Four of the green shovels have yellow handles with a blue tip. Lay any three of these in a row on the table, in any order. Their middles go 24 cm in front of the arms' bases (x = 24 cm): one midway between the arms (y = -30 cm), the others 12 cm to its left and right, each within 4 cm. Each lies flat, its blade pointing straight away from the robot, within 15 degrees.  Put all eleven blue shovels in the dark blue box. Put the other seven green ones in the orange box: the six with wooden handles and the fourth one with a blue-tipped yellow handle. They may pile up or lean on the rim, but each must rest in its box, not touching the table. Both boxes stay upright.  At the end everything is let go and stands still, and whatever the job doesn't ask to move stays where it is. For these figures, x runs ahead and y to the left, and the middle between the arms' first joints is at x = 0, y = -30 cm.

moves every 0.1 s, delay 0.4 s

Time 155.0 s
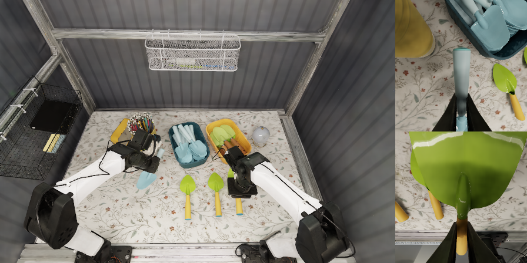C553 R537703323497600503600503499019 L454699357520591536594492468018

L542487555504470491490
L541489554506471489490
L540491552507473488490
L529510539504479492490
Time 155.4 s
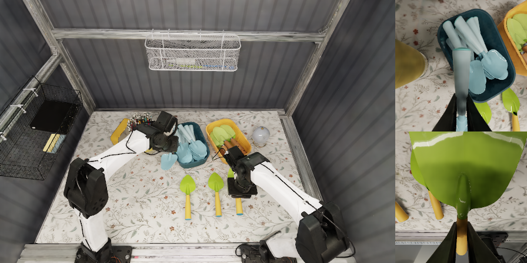C553 R537703323497600503600503499019 L472695377517589542598485490018

L521527528500484496490
L508538512496490501490
L503537506496494504490
L499525500497497505490
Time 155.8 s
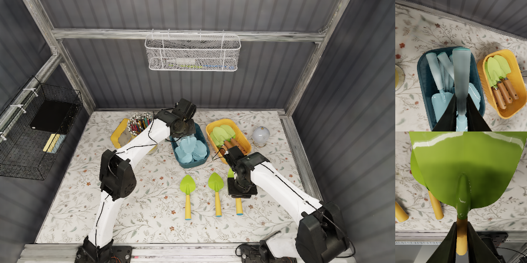C553 R537703323497600503600503499019 L489691396518583553595472512018

L500512502500498503490
L500503502
L500500502
L500500503
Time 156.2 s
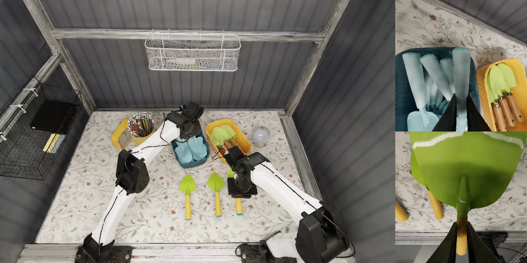C553 R537703323497600503600503499019 L493702401514585550593472522018

L500500503
L500500502
L500500503
L500500502
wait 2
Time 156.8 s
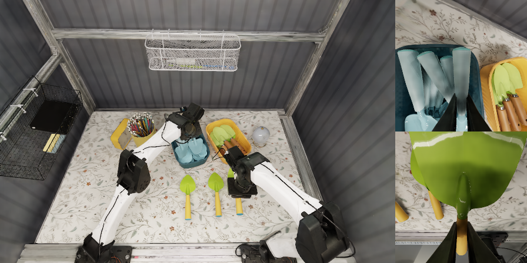C553 R537703323497600503600503499019 L493704401513586550594473523018

hold
L500502500
L500503499
L500503499
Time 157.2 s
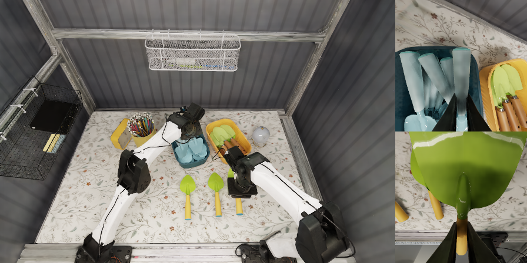C553 R537703323497600503600503499019 L493704401512585551594473523018

L500498499499501501514
L500492499499501501511
L498484498501502500509
L495478495502503499500
L484459487503506500500
